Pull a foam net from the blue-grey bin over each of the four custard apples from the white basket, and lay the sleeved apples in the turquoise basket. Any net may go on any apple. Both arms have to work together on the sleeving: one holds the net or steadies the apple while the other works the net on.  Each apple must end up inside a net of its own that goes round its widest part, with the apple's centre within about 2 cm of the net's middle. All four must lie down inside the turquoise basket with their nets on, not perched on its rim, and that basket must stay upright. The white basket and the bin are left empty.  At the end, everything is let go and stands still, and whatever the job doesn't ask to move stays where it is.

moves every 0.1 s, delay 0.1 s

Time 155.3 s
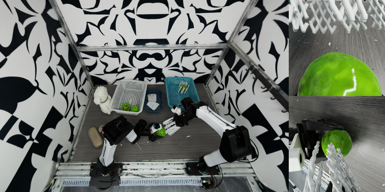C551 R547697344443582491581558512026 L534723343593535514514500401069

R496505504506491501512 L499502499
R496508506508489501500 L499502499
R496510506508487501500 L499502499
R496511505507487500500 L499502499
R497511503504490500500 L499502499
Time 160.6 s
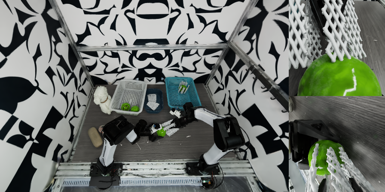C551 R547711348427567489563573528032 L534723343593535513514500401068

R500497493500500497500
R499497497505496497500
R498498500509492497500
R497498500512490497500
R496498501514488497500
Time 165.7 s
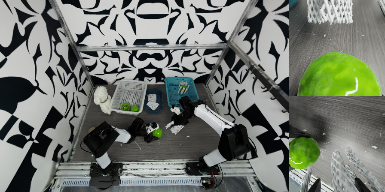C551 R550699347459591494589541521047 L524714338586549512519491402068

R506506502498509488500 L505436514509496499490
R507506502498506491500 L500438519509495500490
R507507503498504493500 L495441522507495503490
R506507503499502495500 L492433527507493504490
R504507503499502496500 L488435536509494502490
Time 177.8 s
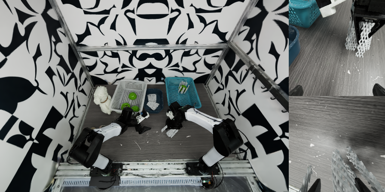C551 R544713346469595495594531513047 L511704350588543519525492403087

L521497483512507481500
L523504476511508481500
L524503480510507483500
L523493489512505484500
L521486495513503485500
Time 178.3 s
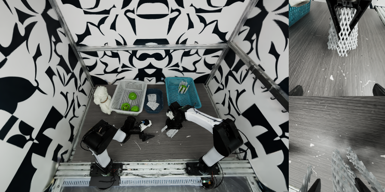C551 R544713346469595495594531513047 L519714342594532513516491402087

L515485497512502487500
L511487500510500490500
L509488502508499492500
L508489504507499494500
L508490505507498494500
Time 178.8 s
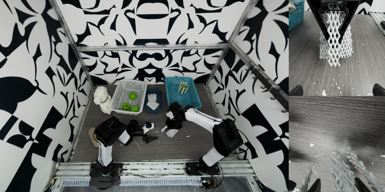C551 R544713346469595495594531513047 L523715340596526511513494401087

L508490506507498495500
L508491506506498495500
L508490505506498495500
L506489506506498495500
L503488505505498496500
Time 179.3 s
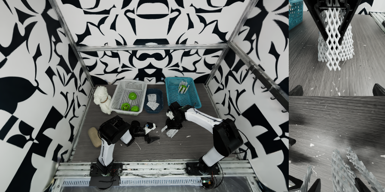C551 R544713346469595495594531513047 L526717341596525512514495401087

L501487505505499496500
L501487504505499496500
L500487504505499496500
L500488503505499496500
L500489503504499496500
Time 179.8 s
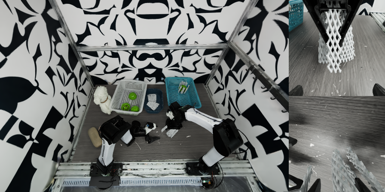C551 R544713346469595495594531513047 L527716341597523513514497401087

L500491502503499497500
L499494502
L499497500
L499499500
hold
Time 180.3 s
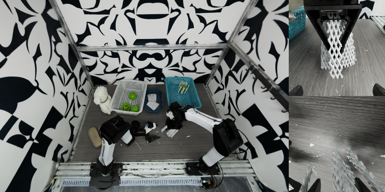C551 R544713346469595495594531513047 L527714342597520514514499401087

hold
hold
hold
hold
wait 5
L499501499500500501460
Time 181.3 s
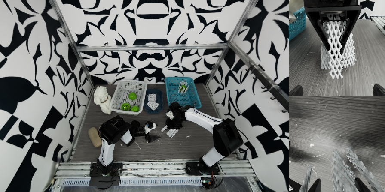C551 R544713346469595495594531513047 L527714342597520514514499401077

L499501499500500501460
L500501500500500501468
L500502500500500501488
L500502500500500500493
hold
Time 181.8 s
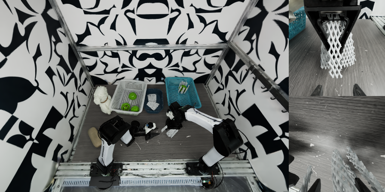C551 R544713346469595495594531513047 L527714342597521514515499401036

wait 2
L505502502
L511503503
L514503504
L516503504
L514503504
L510503504
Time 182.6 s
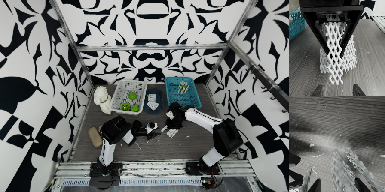C551 R544713346469595495594531513047 L531714343597520514514500401036

L509504503
L510504503
L512505503
L511505503
L508504502
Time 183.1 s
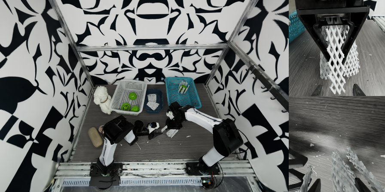C551 R544713346469595495594531513047 L533714343597520514514501401036

L505505502
L504505501
L504505501
L504504501
L504504500
L503504500
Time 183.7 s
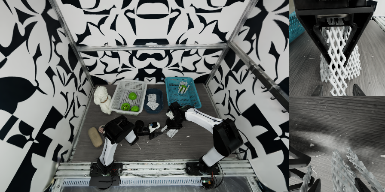C551 R544713346469595495594531513047 L534714344597520515515501401036

L501504500
L500502500
hold
hold
L500499500500500500495
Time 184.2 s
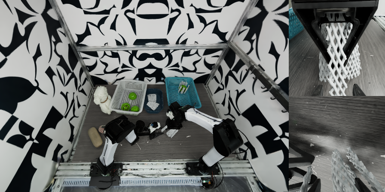C551 R544713346469595495594531513047 L535716344597521514515499401035

L500499500500500500495
L500499500500500500490
L500499500501500500490
L500498501501500500490
L500498500501500500490
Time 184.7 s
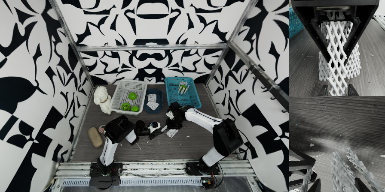C551 R544713346469595495594531513047 L535716344597521514515499401021

L500498500501500500490
L500498500501500500491
L500498500501500500492
L500498500501500500495
L500498500501500500495
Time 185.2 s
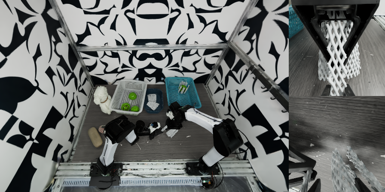C551 R544713346469595495594531513047 L535716344597521514515499401016

L500498500501500500505
hold
hold
hold
hold
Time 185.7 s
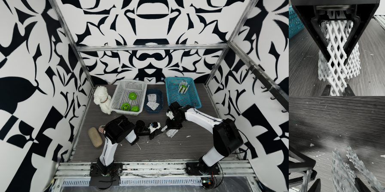C551 R544713346469595495594531513047 L535716344597522514515499401016

hold
R502496501
R503491501
R505486501
R506480503
R507474504
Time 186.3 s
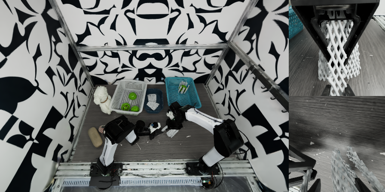C551 R545711345469595494594531513047 L535714343597520514514501401016

R508470505 L498504502
R509467505 L498507501
R509465505 L499507500497500502500
R508464505 L499508499497500502500
R508463506 L499509498496500502500
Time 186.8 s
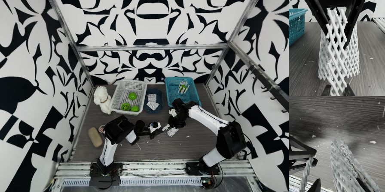C551 R549702345471595493595530512047 L535713344597519514514502401016

R505472505502499502500 L499508498497500502500
R505485503 L500504499
R503495500
R502496502
R501496504 L500497500
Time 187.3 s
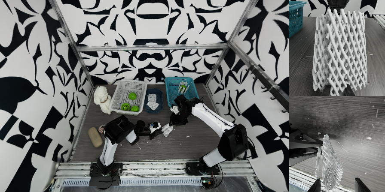C551 R549696345469595494594531513047 L535716343597522514514499401016

R501496505 L500496500
R500497505 L500496500
R500498504 L500496501
R500500502 L500497500
hold
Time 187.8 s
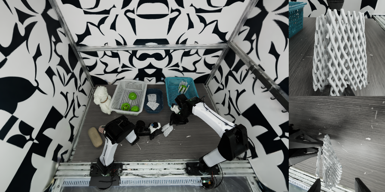C551 R550695346469595495594532514047 L535716343597521514514499401016

hold
hold
hold
hold
hold
R509491499500500501500
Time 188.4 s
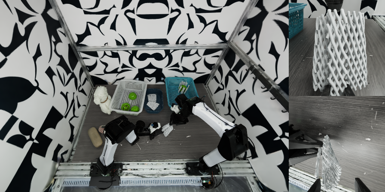C551 R550695346469595495594532514047 L535716343597521514514500401016

R519481497500500503500
R531478493499500506500
R537479486500498509500
R535482482500497510500
R534488478499495511500 L498498500502504504500
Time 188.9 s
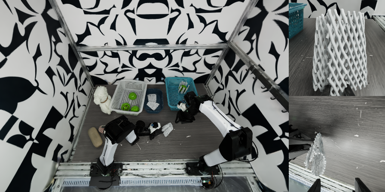C551 R564688347461592498591539509047 L535716343597521514514499401016

R534494474497494512500 L496496500504508508500
R534498473496494512500 L495493499505511511500
R520498476497493510500 L494488500508515513500
R504498480499493507500 L493490498509518516500
R494499484499493504500 L491495494508520520500
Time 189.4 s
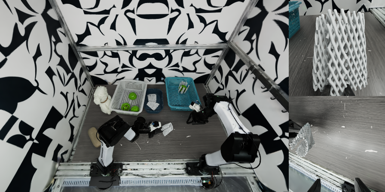C551 R575686344452587495587549510047 L534711345594533506503510401016

R494500487499495503500 L488498491507522522500
R495500488499497502500 L486501487506522523500
R495500489498498502500 L483501486505523523500
R496500491 L481501484505523523500
R497500494 L480498484505523523500
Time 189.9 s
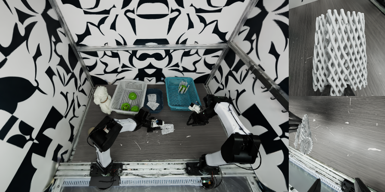C551 R575686341450586493586550512047 L532710346584554492479519404016

R498500497 L478499485505522522500
R499500498 L477503487505521523500
L476510489504521525500
L475516491504520526500
L475517491504521526500
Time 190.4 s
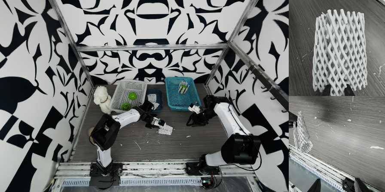C551 R574686340450586492585551512047 L528707347566573483453523415016

L474515491504521525500
L476513492504521525500
L477511491504521525500
L477510491504521525500
L476510491504521525500
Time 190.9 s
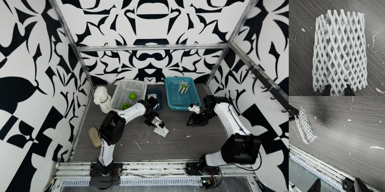C551 R574686340450586492585551512047 L523712350538591482429517432016

L475513493504521525500
L475516493503519524500
L478514491501515519500
L481513490499510514500
L486510490497507509500
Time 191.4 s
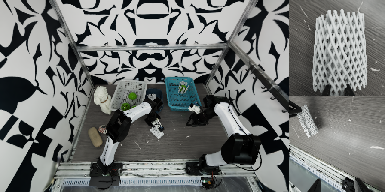C551 R574686340450586492585551512047 L518717351517597485417507445016

L490510490496505507500
L491512489495504506500
L492513489495503505500
L493514488495503505500
L494513488495503504500
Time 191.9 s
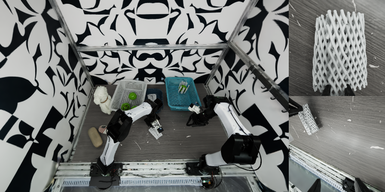C551 R574686340450586492585551512047 L517720352514598487415505447016

L494510488495503504500
L494507488494503504500
L494505488494502504500
L494505488494502504500
L494504488494502504500
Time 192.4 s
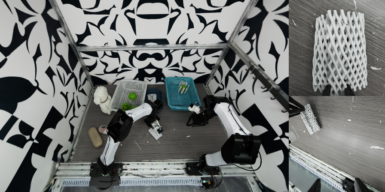C551 R574686340450586492585551512047 L517721352514598486415504448016

L494503488495502504500
L495501490496502503500
L497499493497501501500
L498499497
hold
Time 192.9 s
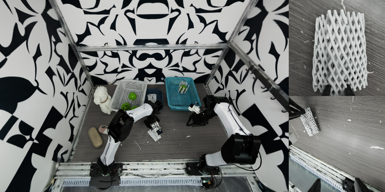C551 R574686340450586492585551512047 L515722349510598482414500450016

hold
hold
hold
L502499501
hold
hold
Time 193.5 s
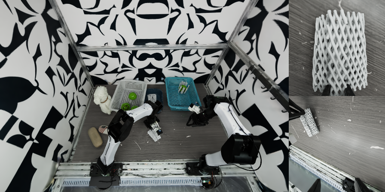C551 R574686340450586492585551512047 L515722348510598481414500450016

hold
hold
hold
L501500501500500500514
L501500501501500500507
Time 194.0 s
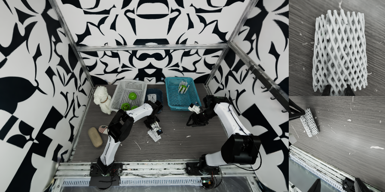C551 R574686340450586492585551512047 L516722348511598481414500450020

hold
hold
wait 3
L500492501
L500485501
L499477501
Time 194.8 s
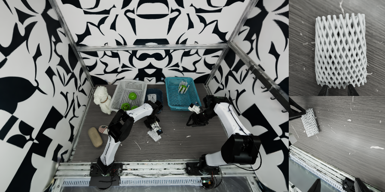C551 R574686340450586492585551512047 L516721349511598481414500450023

L498473500
L496478498
L495484496
L495489496
L496490497
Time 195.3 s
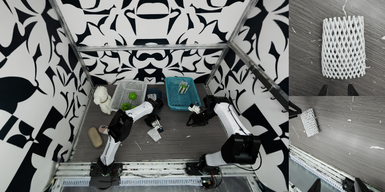C551 R574686340450586492585551512047 L516717349511598481414500450023

L497490498
L497490499
L498490499
L499491500
L500493501
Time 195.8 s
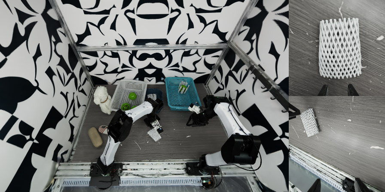C551 R574686340450586492585551512047 L516715348511598481414500450023

L500497501
hold
L499502501
hold
hold
L500501500499492501540
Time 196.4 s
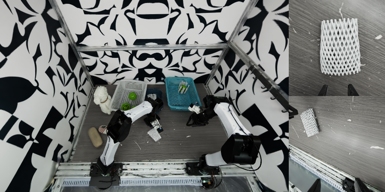C551 R574686340450586492585551512047 L516714349511598482414500450023

L501500499499483502540
L501500498498476502540
L502499497498473502527
L502500496498471502518
L503502496498471502505
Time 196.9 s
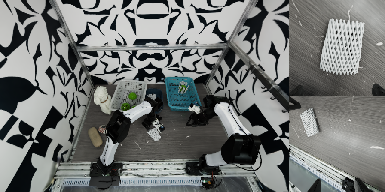C551 R574686340450586492585551512047 L515713348512598483428497431089

L504503496497470502500
L505502496498470502500
L505502497498470502500
L505502497498470502500
L505502498498470502500
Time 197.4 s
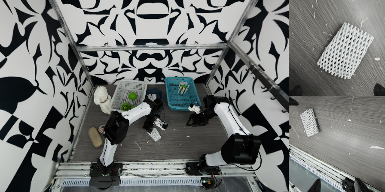C551 R574686340450586492585551512047 L516712347514598485456493410089

L504502498498470502500
L504502498499470502500
L504502497499470502500
L504502498499470502500
L504502499499470502500
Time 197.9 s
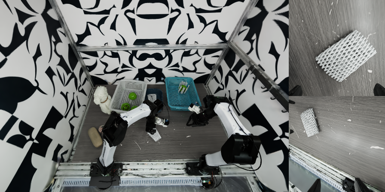C551 R574686340450586492585551512047 L516711345515598488494489401089

L504502499499469502500
L504502499499469502500
L504502499499469502500
L504502499499470502500
L504502500499470502500
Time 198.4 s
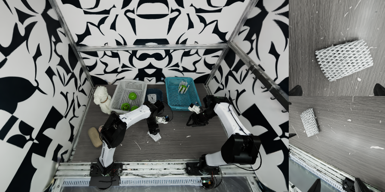C551 R574686340450586492585551512047 L517711344515599491526488404089

L504502499500470502500
L503502499500469502500
L503502499500469502500
L503502500500469502500
L503503501500469502500
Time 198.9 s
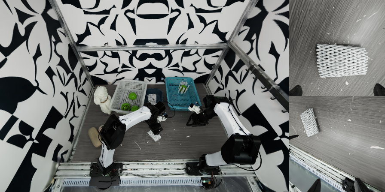C551 R574686340450586492585551512047 L517710343513599495561488422089

L503503500500469502500
L503502500500470502500
L502501500500470502500
L502501500500470502500
L502501501500469502500
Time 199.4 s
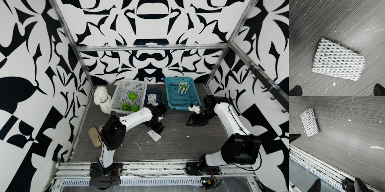C551 R574686340450586492585551512047 L518710342512599496582488445089

L502500500500469503500
L502499500500469503500
L503498500500469503500
L503498501500469503500
L503499502500469503500
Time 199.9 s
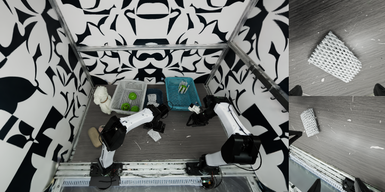C551 R574686340450586492585551512047 L519708340509600498598491481089

L502501501500470504500
L501503501499470504500
L501505500499470505500
L501507500499469505500
L501508500498469506500
